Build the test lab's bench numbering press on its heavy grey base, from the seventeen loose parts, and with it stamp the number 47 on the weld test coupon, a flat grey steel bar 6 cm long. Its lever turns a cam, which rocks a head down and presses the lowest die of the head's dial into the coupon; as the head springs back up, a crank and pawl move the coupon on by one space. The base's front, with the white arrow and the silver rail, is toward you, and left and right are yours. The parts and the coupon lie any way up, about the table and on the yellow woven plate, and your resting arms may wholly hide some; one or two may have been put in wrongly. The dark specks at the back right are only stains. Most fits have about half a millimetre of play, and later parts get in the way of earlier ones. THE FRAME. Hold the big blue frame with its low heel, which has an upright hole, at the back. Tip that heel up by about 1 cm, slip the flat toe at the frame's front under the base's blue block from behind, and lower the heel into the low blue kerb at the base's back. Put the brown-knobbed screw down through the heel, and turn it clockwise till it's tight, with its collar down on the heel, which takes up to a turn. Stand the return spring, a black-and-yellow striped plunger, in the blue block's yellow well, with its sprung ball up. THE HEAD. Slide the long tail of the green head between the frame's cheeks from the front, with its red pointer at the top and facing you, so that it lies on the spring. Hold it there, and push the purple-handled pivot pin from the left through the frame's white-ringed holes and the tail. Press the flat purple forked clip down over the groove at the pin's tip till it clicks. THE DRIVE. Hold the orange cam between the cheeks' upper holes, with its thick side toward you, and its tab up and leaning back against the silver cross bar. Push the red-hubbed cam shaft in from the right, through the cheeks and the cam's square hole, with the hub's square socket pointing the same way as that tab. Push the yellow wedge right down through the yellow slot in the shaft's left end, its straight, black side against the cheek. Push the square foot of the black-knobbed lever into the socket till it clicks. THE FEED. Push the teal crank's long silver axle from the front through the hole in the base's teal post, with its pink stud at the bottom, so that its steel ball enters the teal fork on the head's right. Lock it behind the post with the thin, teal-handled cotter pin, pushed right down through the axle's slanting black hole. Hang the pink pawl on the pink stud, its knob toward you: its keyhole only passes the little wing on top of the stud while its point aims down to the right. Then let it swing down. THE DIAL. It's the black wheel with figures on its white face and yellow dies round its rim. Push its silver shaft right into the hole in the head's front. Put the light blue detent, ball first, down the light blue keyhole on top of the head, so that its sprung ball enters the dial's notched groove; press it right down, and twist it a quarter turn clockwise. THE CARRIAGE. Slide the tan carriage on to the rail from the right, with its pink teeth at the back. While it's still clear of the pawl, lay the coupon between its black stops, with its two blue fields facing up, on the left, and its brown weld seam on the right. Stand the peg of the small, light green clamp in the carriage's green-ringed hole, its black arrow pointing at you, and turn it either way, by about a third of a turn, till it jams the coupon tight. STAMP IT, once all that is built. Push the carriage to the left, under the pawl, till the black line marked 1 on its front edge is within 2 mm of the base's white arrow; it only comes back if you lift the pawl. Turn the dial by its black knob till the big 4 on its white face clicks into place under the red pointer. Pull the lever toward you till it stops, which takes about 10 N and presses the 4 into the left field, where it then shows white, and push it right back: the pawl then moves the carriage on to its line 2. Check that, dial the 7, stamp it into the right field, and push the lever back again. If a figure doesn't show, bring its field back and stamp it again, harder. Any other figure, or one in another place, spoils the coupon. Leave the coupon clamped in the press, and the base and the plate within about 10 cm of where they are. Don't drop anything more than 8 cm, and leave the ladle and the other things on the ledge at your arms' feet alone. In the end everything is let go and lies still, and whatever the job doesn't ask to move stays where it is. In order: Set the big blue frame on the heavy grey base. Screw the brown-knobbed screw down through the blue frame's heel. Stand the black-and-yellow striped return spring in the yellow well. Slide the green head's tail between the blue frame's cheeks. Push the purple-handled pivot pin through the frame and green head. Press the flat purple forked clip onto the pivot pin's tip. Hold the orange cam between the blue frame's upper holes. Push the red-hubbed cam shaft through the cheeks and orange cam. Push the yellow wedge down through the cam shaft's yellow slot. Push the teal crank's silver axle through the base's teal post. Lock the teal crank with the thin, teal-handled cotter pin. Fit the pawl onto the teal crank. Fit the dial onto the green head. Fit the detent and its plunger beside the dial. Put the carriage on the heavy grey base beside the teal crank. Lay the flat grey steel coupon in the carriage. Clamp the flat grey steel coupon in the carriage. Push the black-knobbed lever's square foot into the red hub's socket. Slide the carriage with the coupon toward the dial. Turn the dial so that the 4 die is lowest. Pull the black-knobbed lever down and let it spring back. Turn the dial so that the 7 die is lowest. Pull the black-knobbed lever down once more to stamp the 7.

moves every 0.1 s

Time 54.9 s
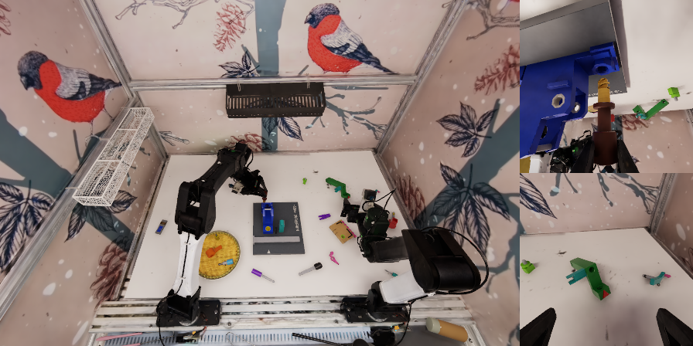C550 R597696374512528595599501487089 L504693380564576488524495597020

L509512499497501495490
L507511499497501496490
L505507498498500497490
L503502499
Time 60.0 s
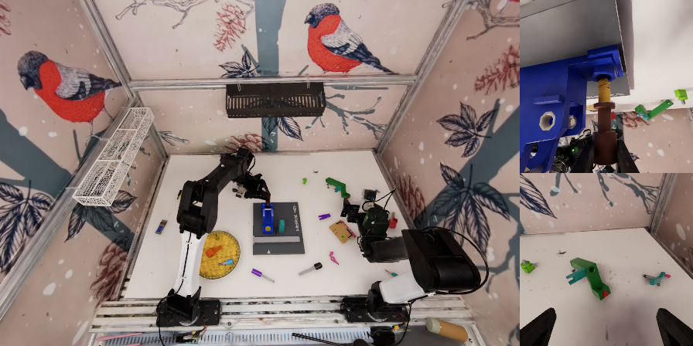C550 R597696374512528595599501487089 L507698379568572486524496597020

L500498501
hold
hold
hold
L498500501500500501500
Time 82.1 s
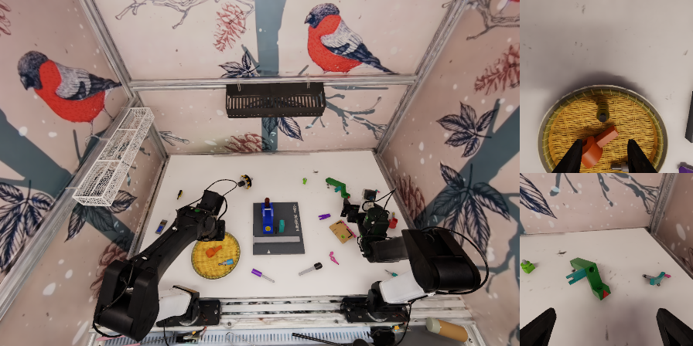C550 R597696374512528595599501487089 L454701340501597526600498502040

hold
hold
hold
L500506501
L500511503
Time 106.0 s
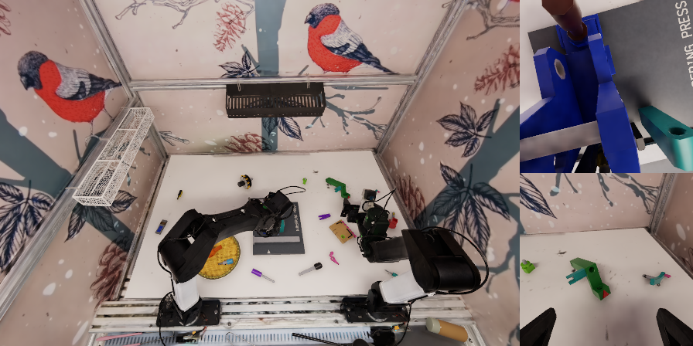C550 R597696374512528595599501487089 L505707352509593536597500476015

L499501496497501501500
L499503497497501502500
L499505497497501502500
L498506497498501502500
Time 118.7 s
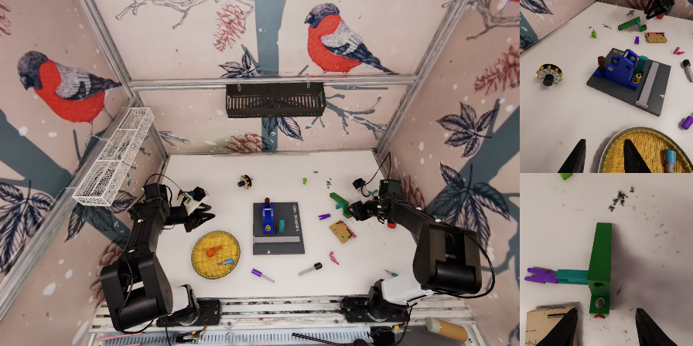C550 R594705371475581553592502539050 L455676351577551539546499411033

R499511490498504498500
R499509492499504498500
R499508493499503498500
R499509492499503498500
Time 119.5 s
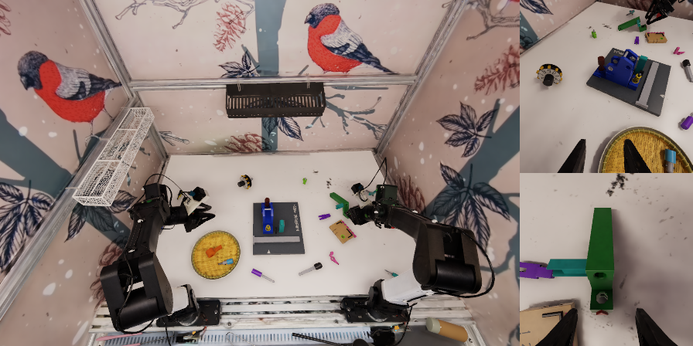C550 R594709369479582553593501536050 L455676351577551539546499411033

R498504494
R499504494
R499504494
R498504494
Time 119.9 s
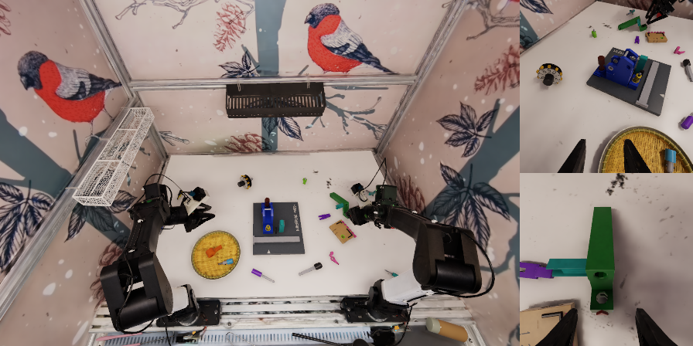C550 R594710369479582553594501535050 L455677351577551539546499411033

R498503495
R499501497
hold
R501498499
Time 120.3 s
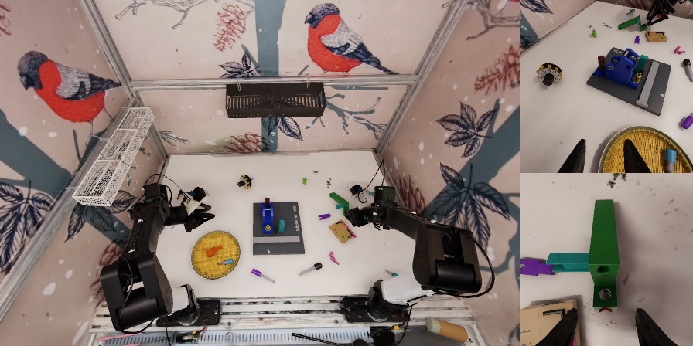C550 R594711367480583552594501534050 L455677351576552539546499411033

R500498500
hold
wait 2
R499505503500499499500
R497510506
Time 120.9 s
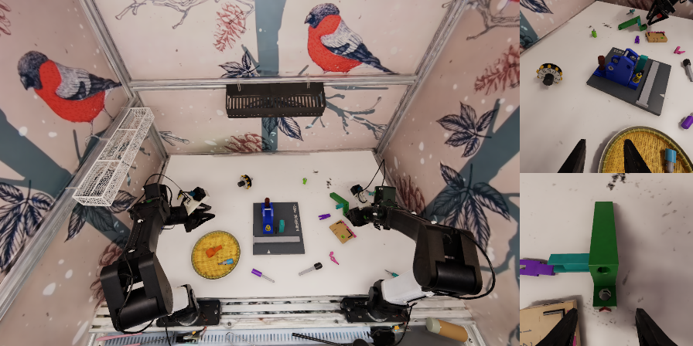C550 R594710368480583553594500534050 L455677351576552539546499411033

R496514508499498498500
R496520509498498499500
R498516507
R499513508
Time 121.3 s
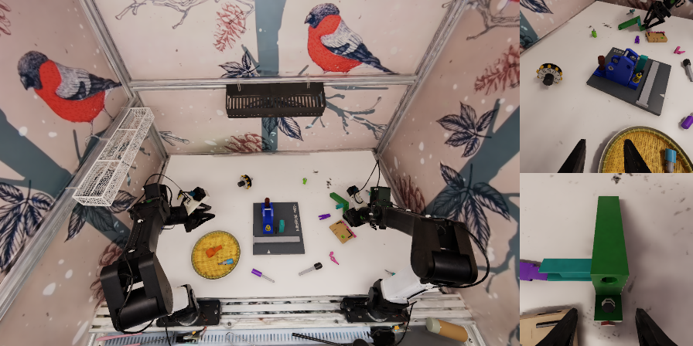C550 R592714369480584551593500536050 L455677351576552539546499411033

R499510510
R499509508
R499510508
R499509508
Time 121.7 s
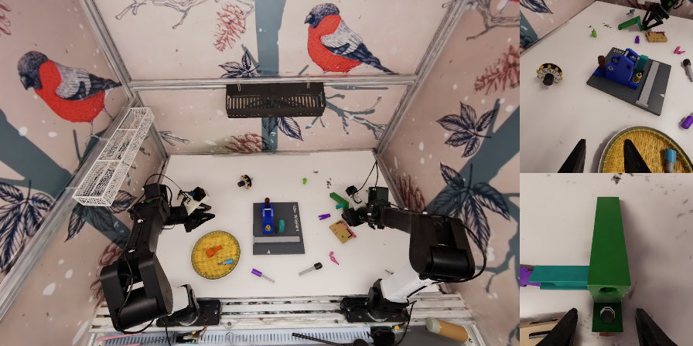C550 R592716370480584551593500536050 L455677351576552539546499411033

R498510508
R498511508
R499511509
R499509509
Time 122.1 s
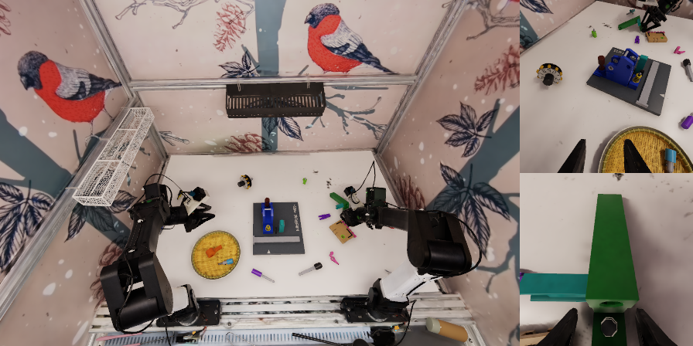C550 R591719371480584551593500536050 L455677351576552539546499411033

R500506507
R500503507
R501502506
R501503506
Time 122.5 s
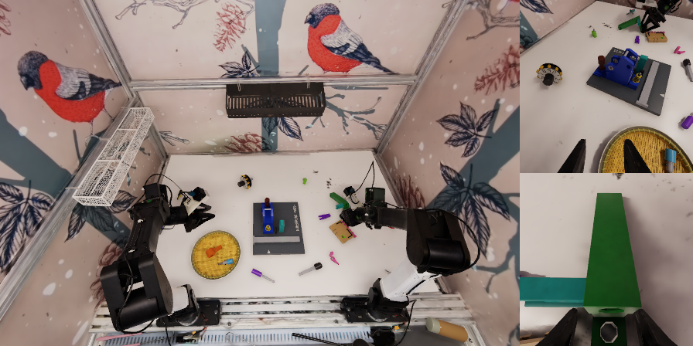C550 R591719372480584551593500536050 L455677351576552539546499411033

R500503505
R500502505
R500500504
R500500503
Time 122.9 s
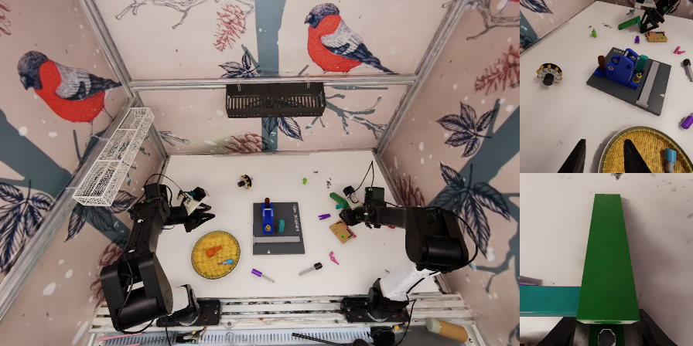C550 R591720373480584551593500536050 L455677351576552539546499411033

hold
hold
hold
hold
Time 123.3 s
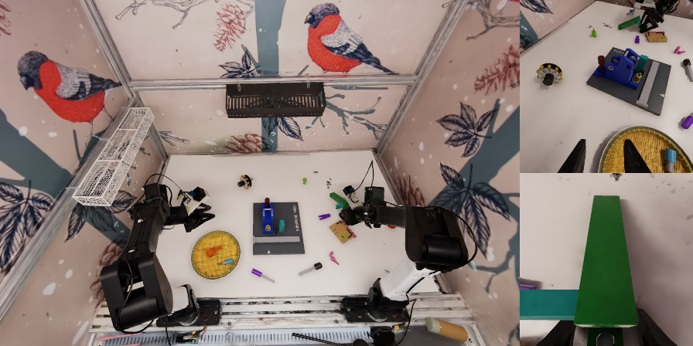C550 R591720373480584551593500536050 L455677351576552539546499411033

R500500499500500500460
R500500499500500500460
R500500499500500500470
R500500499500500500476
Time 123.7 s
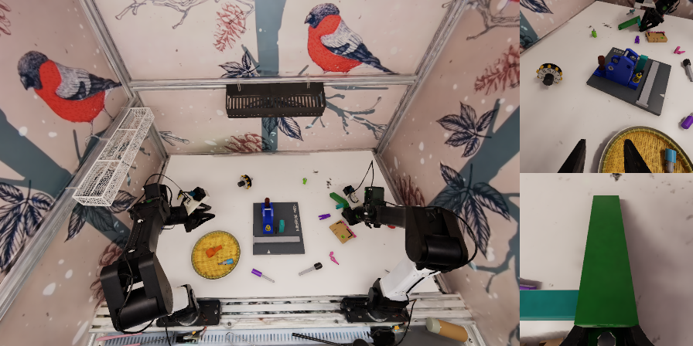C550 R591720373480584551593500536025 L455677351576552539546499411033

R500500499500500500476
R500500499500500500476
R500492499
R500483499
R500476499
R500468499
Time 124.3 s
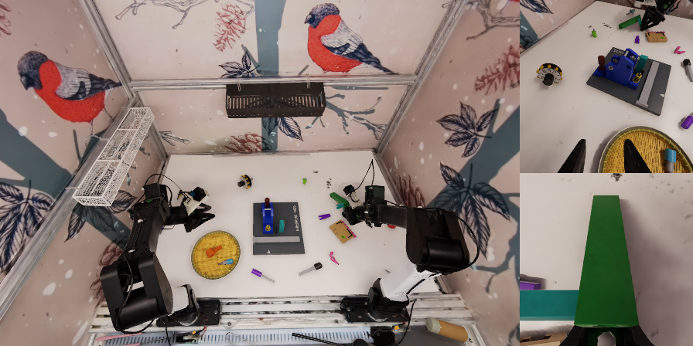C550 R591719373480584550593500536025 L455677351576552539546499411033

R500472501
R500481500
R500491498
R500494497
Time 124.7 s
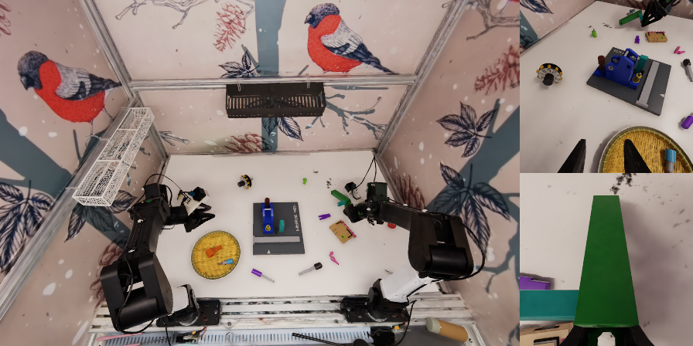C550 R591714372480585550593500536025 L455677351576552539546499411033

R500492500
R500492503
R500495503
R500498503
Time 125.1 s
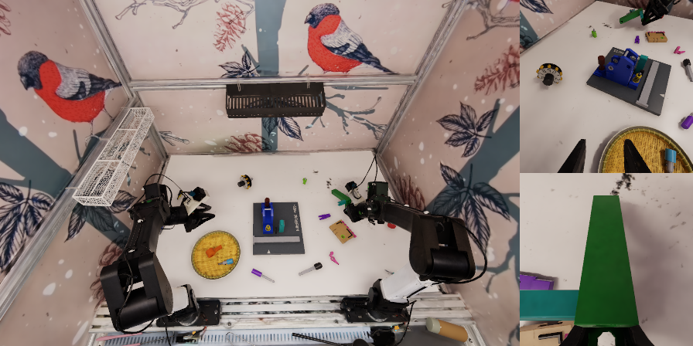C550 R591712372480584551593500536025 L455677351576552539546499411033

hold
hold
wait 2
R487495502504500504490 L508488505494498499513
R475490502508500509490 L516476510489497498513
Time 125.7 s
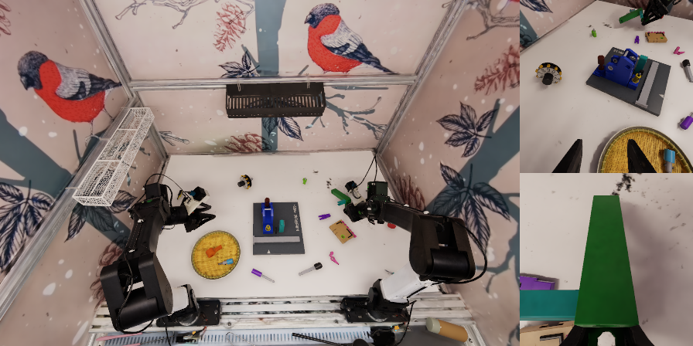C550 R590711373480583552593500536025 L456676351577552537546497411042

R470488502510499511490 L518471512487497498507
R464486498510499514490 L518466514485494498500
R461485497510500515490 L519468511481492497500
R459484497511500516490 L521468510481491497500
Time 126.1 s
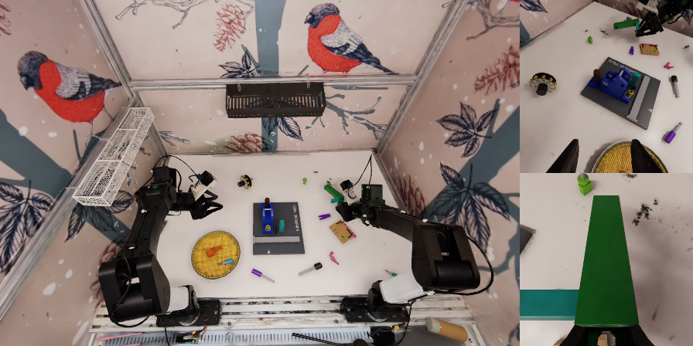C550 R580707373471575559593506537025 L463665355577555532546486413046

R458481496511500516490 L522467509481491497500
R459479496511501516490 L523467508480490498500
R459477496512501516490 L524467509480489498500
R454471494513501517490 L530463508478488498500
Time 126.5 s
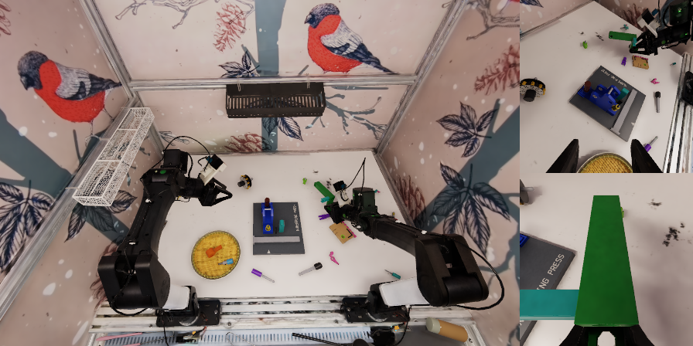C550 R566701371460564566591515540025 L472655358577558527550471419046

R450467492514502518490 L536459508477486497500
R448462491515503519490 L541459506476484497500
R449459492516504520490 L543463504475483497500
R459462494515506519490 L538473502476482497500
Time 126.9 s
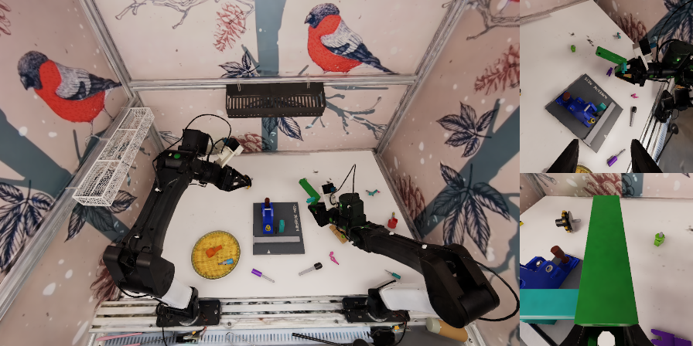C550 R546691366448548570585525546025 L487642359577560521555454431046

R466464495514507517490 L534482502478482497500
R472466496513507516490 L529487501481483497500
R474465496514507516490 L530490501483484497500
R475465495514507516490 L532492501485485496500
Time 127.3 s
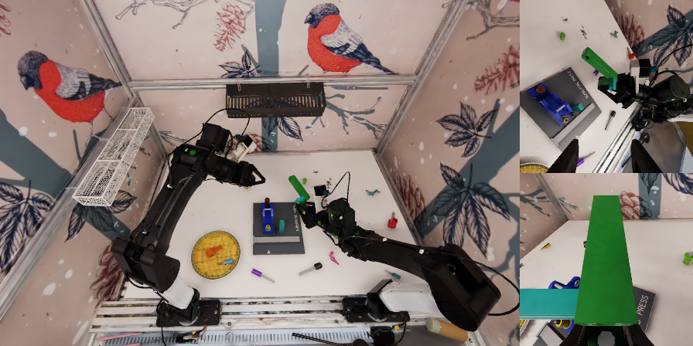C550 R533682362443533575582531549025 L499640356576563516562440450046

R476466494514507516490 L533493502487485496500
R477467494514507516490 L535498502489485495500
R479471494513507516490 L536503503490485494500
R483475495512506515490 L534507503491485494500
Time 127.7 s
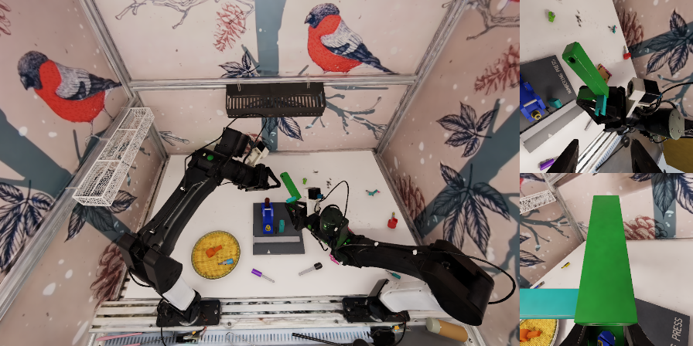C550 R524674359440519577578536552025 L509642353575564513564432464046

R493482499509506512490 L522502506495488495500
R496481500509506512490 L511491510501490495500
R496482498509506512490 L504486512504493495500
R493485495508504511490 L502487511505495496500
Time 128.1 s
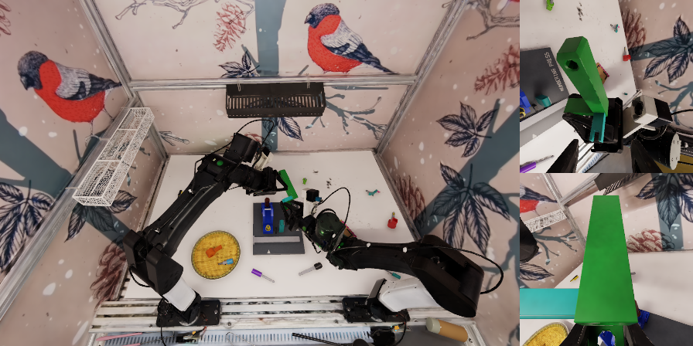C550 R518668357440506580575539554025 L514646352575564513566429475046

R495486496508504510490 L501488509505496496500
R500489499506504508490 L501488508506497497500
R501490499506504508490 L500489506505497497500
R501491498506504508490 L499490503504498498500
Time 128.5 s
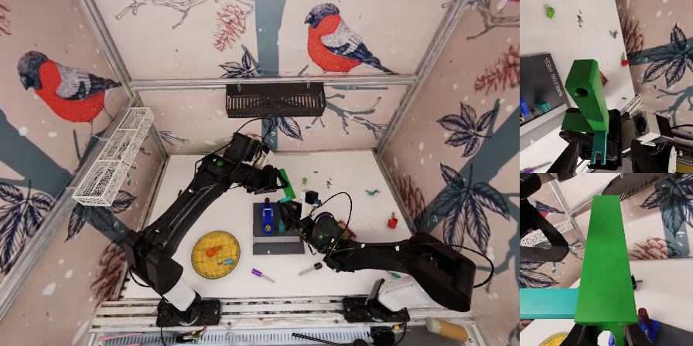C550 R516665356440498580573541555025 L515645354576563517565428475046

R500492497506503508490 L499491501503499498500
R500493497506503507490 L499494500
R501492497506503507490 L499497499
R502494497505503507490
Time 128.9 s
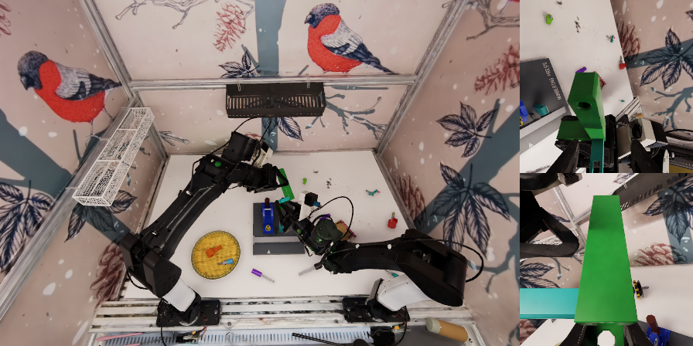C550 R514663355441492580571543556025 L515643354577561519564428474046

R503496498504503505490
R505498499503503504490
R505500500502503502490
R505502500502502501490
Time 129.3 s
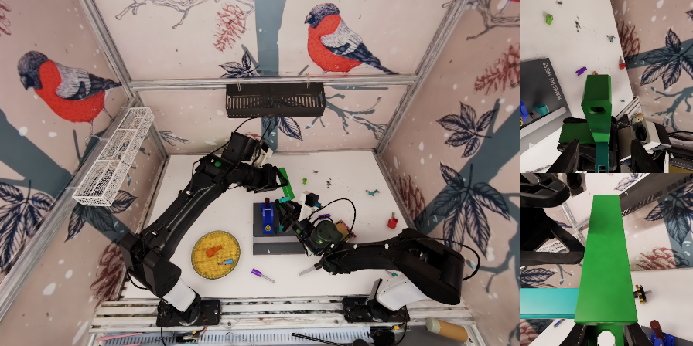C550 R514661354442488581570544557025 L515643354577561519564428474046

R504503500
R504504499
R503503500
R502501500
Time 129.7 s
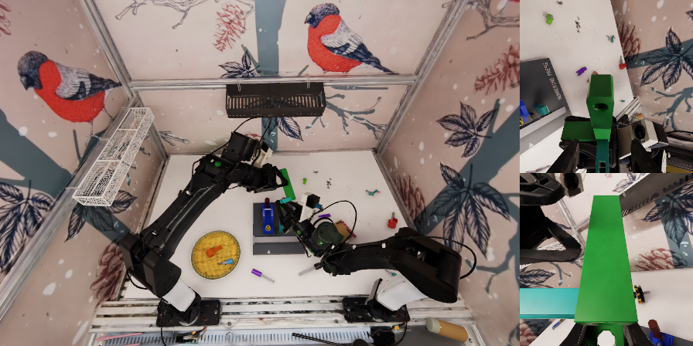C550 R514662354443487581570544556025 L515643354577561519564428474046

hold
hold
hold
R500502500
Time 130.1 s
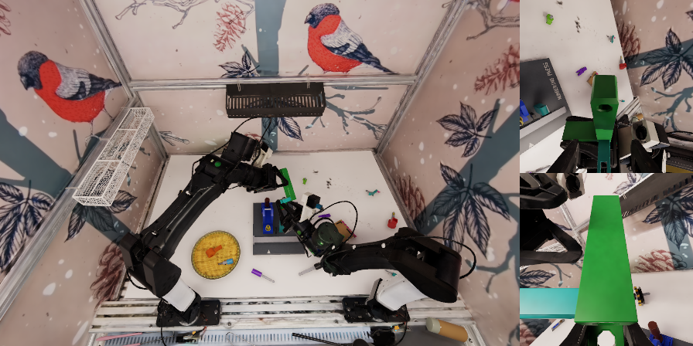C550 R515662354443486581570544556025 L515643354577561519564428474046

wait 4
L504504501499501501500
L508508502499502501500
L512512503499504501500
L515515504499504502500
L514515505498504502500
L516515505498504502500
L515512505499504501500
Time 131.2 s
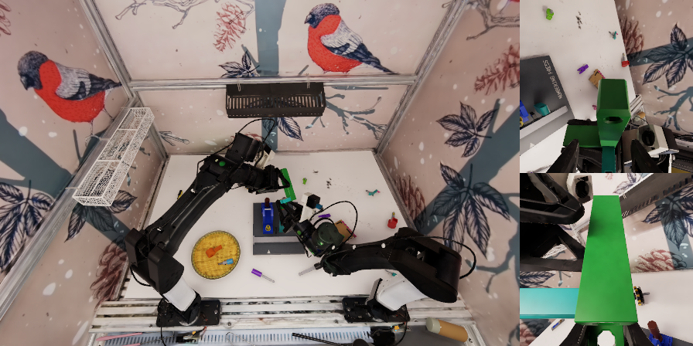C550 R515662354443486581570544556025 L516646355576563516565429474046

L515509504499504501500
L516508504499503500500
L516507505499503500500
L517508505499503500500
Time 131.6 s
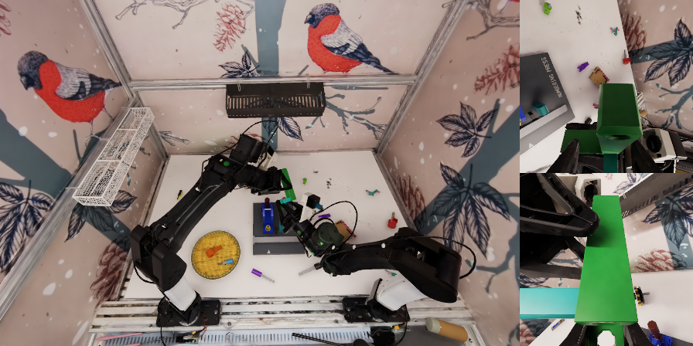C550 R515662354443486581570544556025 L518648354575564514565429474046

L515506506
L513504505
L511501505
L510500505
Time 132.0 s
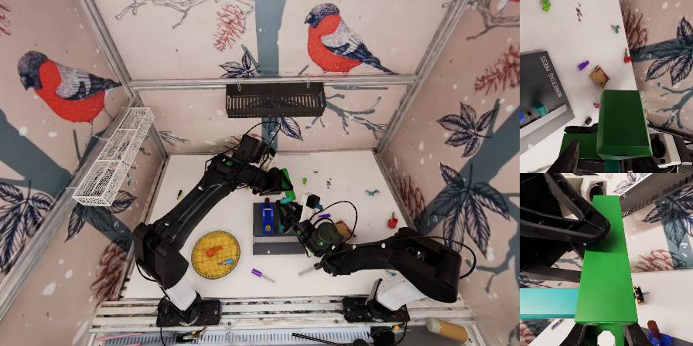C550 R515662354443487581570544556025 L519650355575565513566429474046

L510500505
L510500505
L509500504
L506501503
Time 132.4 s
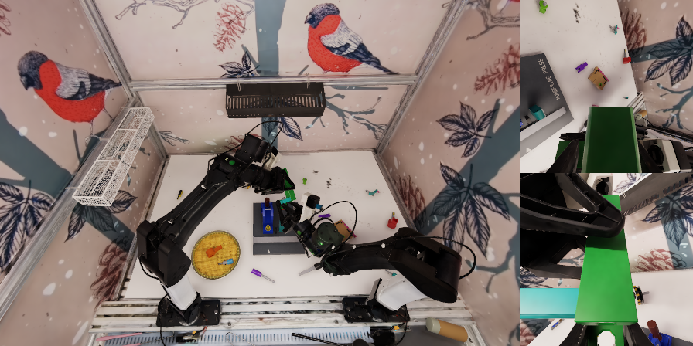C550 R515662354443487581570544556025 L521650356575564513565429473046

L503500501
L501498500
L501498500
hold
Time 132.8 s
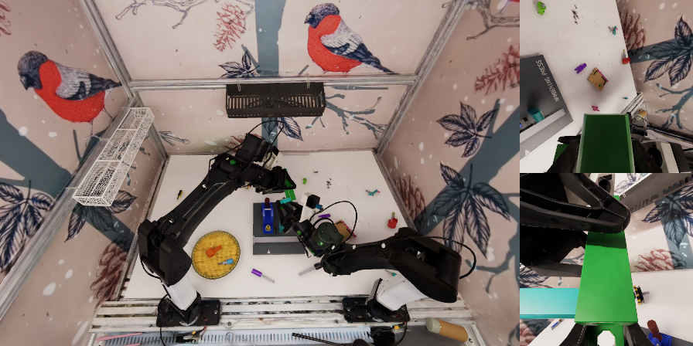C550 R515662354443487581570544556025 L522650356576564513565429473046

L500500500500501500460
L500501499500500500460
L500502499500500500475
L500501499500500500483
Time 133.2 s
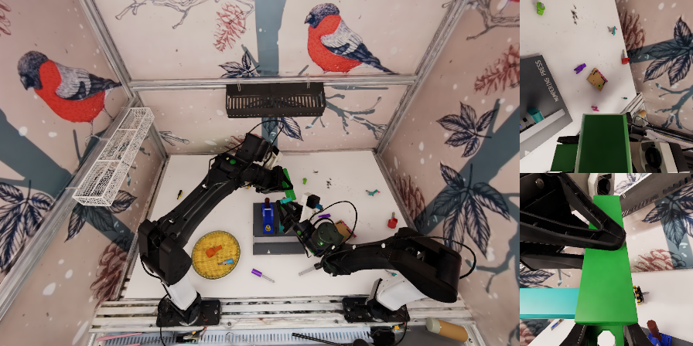C550 R515662354443487581570544556025 L522650356576564513564429472018

L500501499500500500483
L499501499500500500483
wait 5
R499499500500500501514
R499498500500500501510
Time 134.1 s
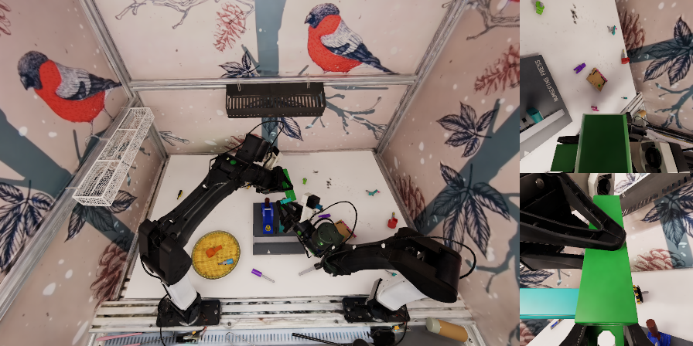C550 R515662354443487581571543556025 L522650356576564512564428472018

R499498500500500501509
L499497500
R499498500 L500496500
R499498500 L500497500
R504500494 L500497500
R508501489500500500500 L499497500
R508502489 L499497500
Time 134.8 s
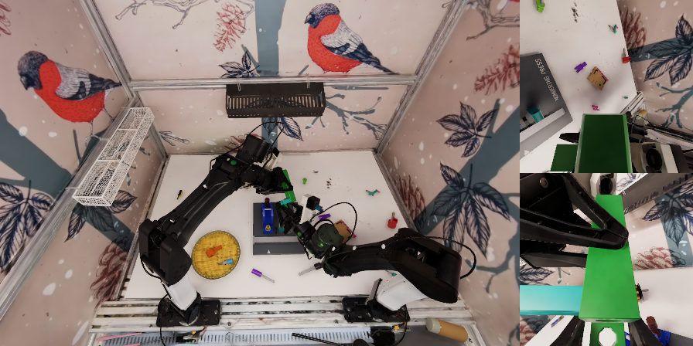C550 R515663353443488581571543556035 L522651356576564512565429473018

R511499487 L499497501
R512497487 L499497500
R513498486 L499497500
R510498491 L499497500
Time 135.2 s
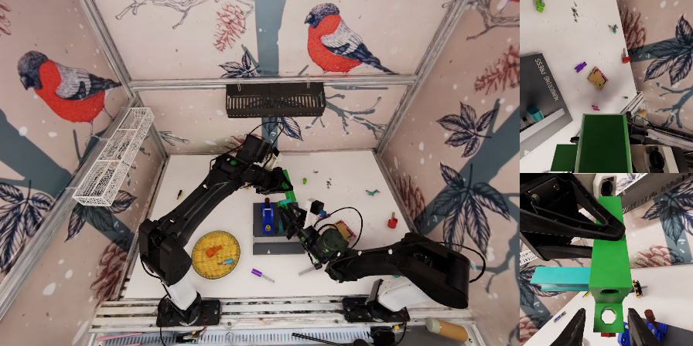C550 R517664349442488581570544556035 L522651356576564512565429473018

R509499493 L499497500
R509499492 L500497501
R510499490 L500497501
R510497490 L500498501
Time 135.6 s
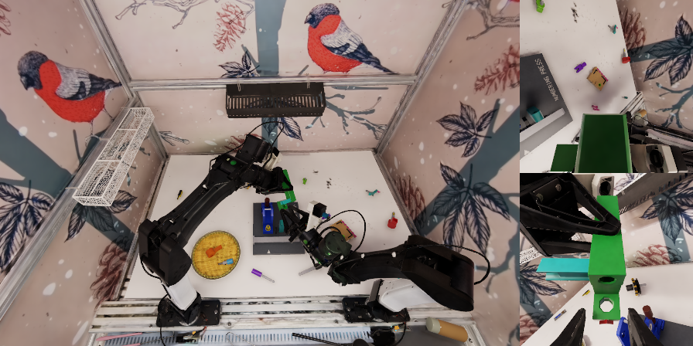C550 R519664347443488581570544556035 L522650356576564512564429473018

R510498491 L500498501
R508499493
R506498495
R505497497
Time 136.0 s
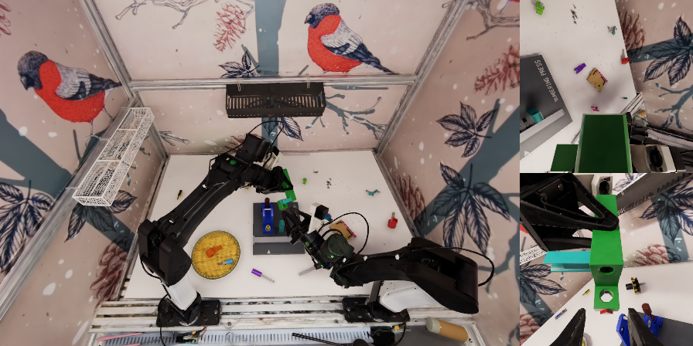C550 R520664346443488581570544556035 L522650356576564513564429472018

R505497497
R505497497
R504497497
R503497498
